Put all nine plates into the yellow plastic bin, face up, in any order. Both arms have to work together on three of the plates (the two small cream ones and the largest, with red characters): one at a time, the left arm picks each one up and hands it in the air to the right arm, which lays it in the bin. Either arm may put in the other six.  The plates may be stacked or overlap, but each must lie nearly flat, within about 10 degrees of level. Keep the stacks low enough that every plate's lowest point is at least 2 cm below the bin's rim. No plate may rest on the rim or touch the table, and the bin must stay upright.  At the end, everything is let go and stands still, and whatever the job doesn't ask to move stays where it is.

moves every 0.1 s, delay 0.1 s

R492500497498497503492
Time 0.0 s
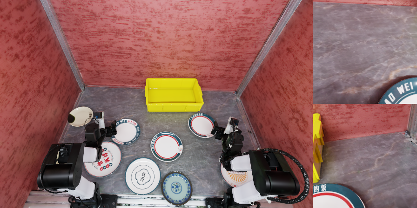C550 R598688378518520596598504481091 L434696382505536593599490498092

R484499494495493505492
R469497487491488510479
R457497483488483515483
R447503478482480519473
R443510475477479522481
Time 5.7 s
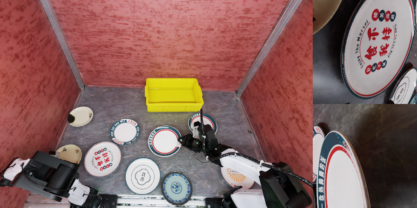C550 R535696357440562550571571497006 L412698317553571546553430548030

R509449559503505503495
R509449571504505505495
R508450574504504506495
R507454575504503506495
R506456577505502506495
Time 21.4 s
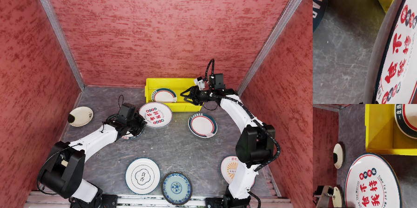C550 R538662402422551537557582507041 L490686375552568552543427553007

L507467523513497494495
L507468521513498495495
L508467520513499495495
L508467520513500495495
L508469519513500495495
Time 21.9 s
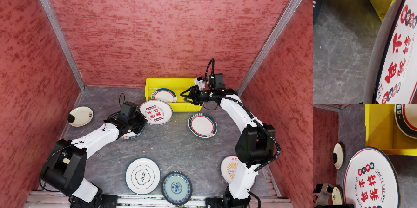C550 R538662402422551537557582507041 L490685377551567555540426553007

L506476515511500496495
L504485509507500497495
L502492504504500499495
L501495502
L501497501
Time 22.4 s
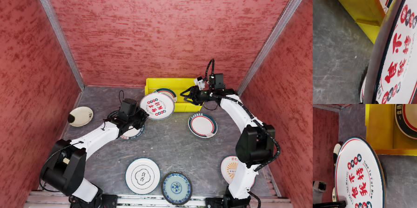C550 R538661402422551537557582507041 L492679381553559561537420546007

L500498500
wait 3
R496510501
R491520501501500499500
R487529501
R483535501
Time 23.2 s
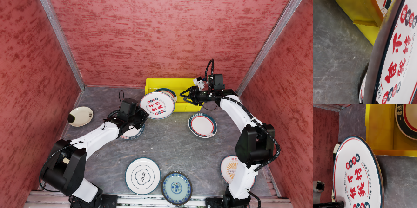C550 R537663402422551537557582508041 L492678382553559561537419546007

R483530502
R484523503501503498500
R484518503502504499500
R484516503502504499500
R485517502501504499500
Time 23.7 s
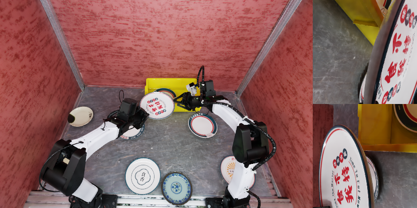C550 R529673400422552535558581508041 L492678382553559561537419546007

R486516502500503499500
R491513503500503499481
R496511503500503499481
R501508503500504499467
R502507502500504499477
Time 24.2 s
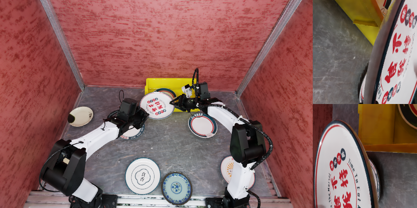C550 R524676401423552536558581509015 L492678382553559561537419545007

R501505500500502500493
R501504500500502500494
R501503500500502500494
R502502501501501499494
R502500501
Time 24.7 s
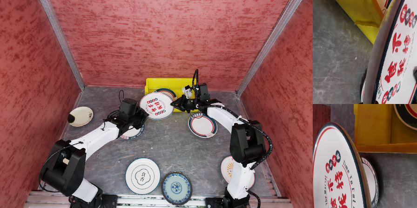C550 R524677400423552536558581507007 L492678381552560561538420546007

R502499501 L502498501
R501499501 L502498501
R502499501 L502499501
R501499501 L501498501
R501499501 L501499501
R501499501 L501498501
L501498501
L501498501
L501498501
L502498501
L502498501500500498537
L501498501500500499537
R500498500 L498499498500500500525
R497495497498499503494 L494506492498501503500
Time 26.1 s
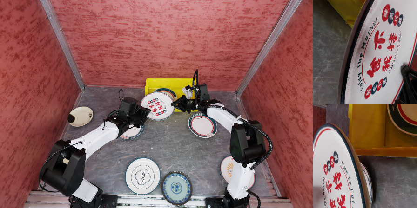C550 R526679401425554538561579508007 L493676383554556563535417544042

R498495498498499503494 L488498485498501503500
R498495498498499503494 L482490478498501503500
R502491506499501503494 L476484472498500504500
R507488514501504502494 L472483470497499504500
R516485533503508501494 L465494474495493506500
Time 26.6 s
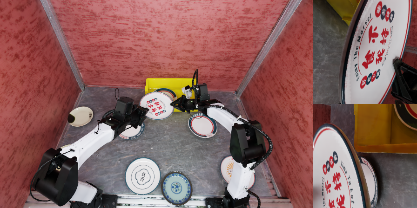C550 R525678401423553537559581507007 L490667378555553564532415542043

R523481549503511502494 L458517477488487509500
R531483569503515500494 L439539484482478510500
R536491577501518498494 L421551488480471511500
R533503571498519496494 L406558491479467510494
R529512560495518495494 L402561491479466510494
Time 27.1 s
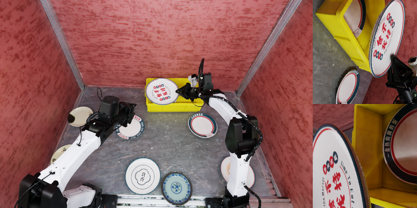C550 R534671423432551553563578505007 L473658376542549576521413545042

R521521542493516496494 L403562492480466508493
R515524531493515497494 L405562492481467507500
R509529519494511499494 L407561491483468505495
R505529514496507501494 L409556492485468504500
R501519510498504502494 L411557495487468503500
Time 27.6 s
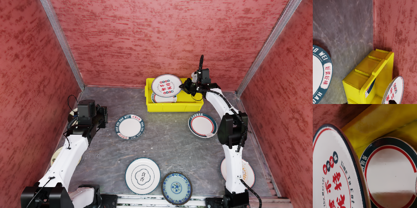C550 R541679438446559560569572491007 L435667379506556583499417556032

R498510508500502503494 L413559496488467502500
R497503507501502504494 L423560495489469502500
R497501507501501504494 L433558494491470501500
R497502507501501504494 L452556493492475502500
R497501507501501504494 L465556491492479502500
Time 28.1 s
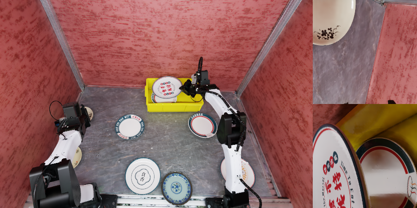C550 R541682438448561560570571488007 L405678383475557578476418552032

R497501506501501504494 L478559490491486501500
R497499504501500503494 L484562489490491501500
R497497502 L490553487489494501500
R498496501 L492543484488495501500
R498497500 L494532482489496501500
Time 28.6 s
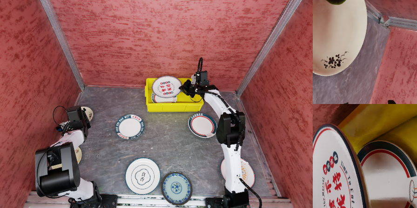C550 R541683440448559561568573487007 L399689386466555576470417546032

R499498500 L495532481488496501500
L496535479486497501500
L496537478485497500500
L497535480486498500500
L498527484488499500500
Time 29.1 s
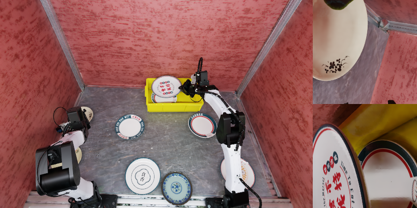C550 R540683440447559561567573488007 L398691384463555575470417547032

L500517489491500500500
L501508494495500501500
L500503497
hold
hold
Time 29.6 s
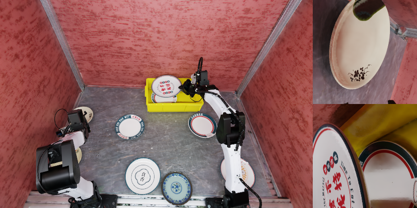C550 R540683440447558561567573488007 L398697381462562569470421554032

hold
hold
R499503501502497502494
R498505503505493504494
R497510507508489506494
R498517510510486506494
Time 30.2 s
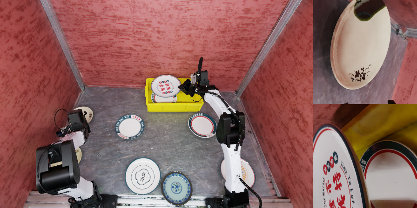C550 R539682440443555561565575493007 L398697381462562569470422554032

R499532513510486503494
R498542514509486500494
R495544510504488498494
R493538506501491497494
R494525501498494497494
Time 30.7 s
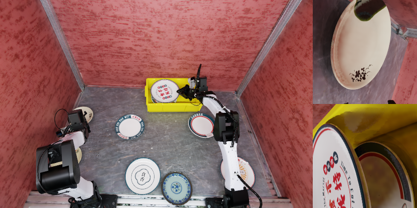C550 R539699445434551555564577506007 L398697381462562569470422554032

R495517498495496497494
R495512496494497497494
R495513494492498498494
R495511491493499497514
R495509491494500496511
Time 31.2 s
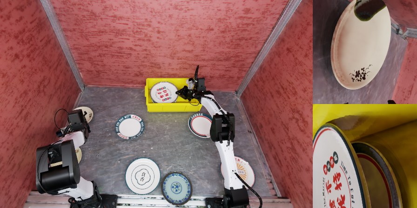C550 R539703447434554552565575506007 L398697381462562569470422554032

R497506491497501489516
R498504491499502482507
R500502490501503477508
R503500489503504473500
R507494489503503476500
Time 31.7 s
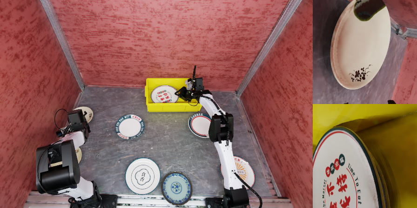C550 R539706447442562553575566504026 L398697381462562569470421554032

R511487489503503480500
R512479492502502486500
R514477492501502490500
R514472493500501493500
R515466494500501495500
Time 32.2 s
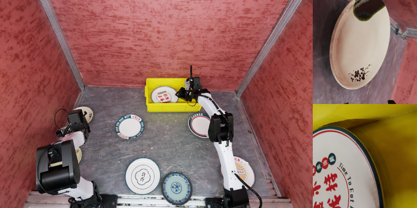C550 R541706445454569556585553504027 L398697381462562569470421554032

R504455488500498496500
R498452483500497496500
R486457468497497497500
R474462456495497498500
R461468441494498500500
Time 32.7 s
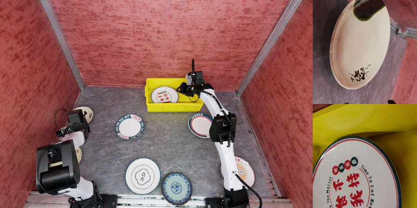C550 R540692443454568557585552507027 L398697381462562569470421554032

R449473434494499502500
R446481431495501504500
R449485435496504505500
R454493437497506506500
R457497439497507507500
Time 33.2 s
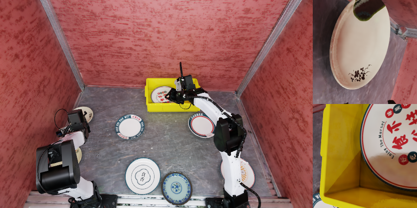C550 R518683416446569548582557509027 L398697381462562569470421554032

R458502440497508508500
R458504441497509509500
R464507451498509508500
R471509460499509508500
R483514477499509506500
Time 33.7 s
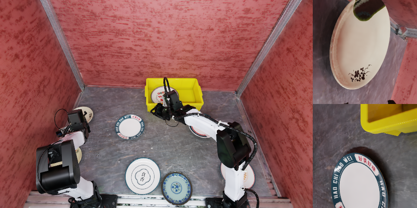C550 R497686390440566545575566504027 L398697381462562569470421554032

R492519487499509505500
R499524496500508502500
R501531499501507500500
R504530500500506498500
R505529497499505496500
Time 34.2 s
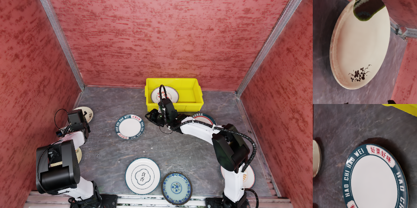C550 R491690387436560548569573501027 L398697381462562569470421554032

R507524496498504495500
R509520495498504495500
R509520495497503494500
R510521494497503494500
R509519494497503494500
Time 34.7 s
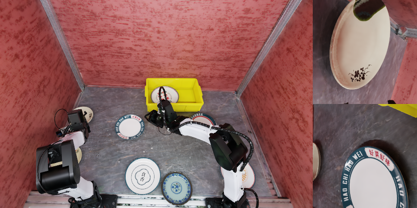C550 R491692387437559550568573501027 L398697381462562569470421554032

R507516495497502495500
R504509497498501497500
R502505498
R502504499
R501504499
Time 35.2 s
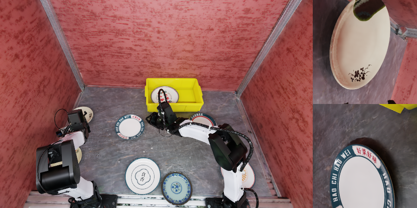C550 R492696386440562550571570498027 L398697381462562569470421554032

R501503499
hold
hold
hold
hold
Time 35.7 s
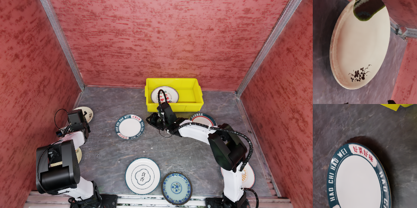C550 R493697386441563550572569497027 L398697381462562569470421554032

R497511500
R495523500
R492537500
R489542500
R487533502503500503500
R486521505505500504500
